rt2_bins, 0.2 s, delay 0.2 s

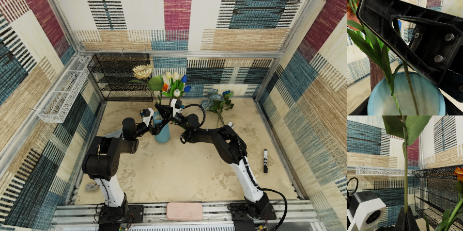R 432 138 278, 31 82 47, 94 -35 -1, 3. L 422 126 189, 57 -82 0, -82 -57 1, 77. Camera -115 65 884, 62 -1 -78, -2 -100 0

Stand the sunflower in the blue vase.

0 126 125 120 113 133 127 255 128 128 128 128 128 128 158
